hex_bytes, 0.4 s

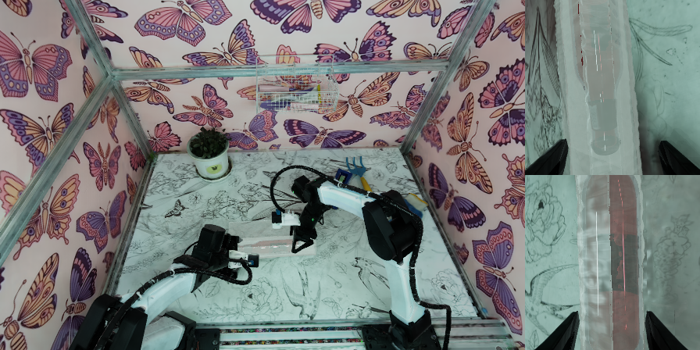R 87 847 400, -41 83 -38, -2 41 91, 58. L -98 841 365, 44 76 48, -4 55 -83, 82. Camera 889, -2 77 64, 100 2 0

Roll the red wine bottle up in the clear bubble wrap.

8048008007F981080063F8048098097FE7F680914C
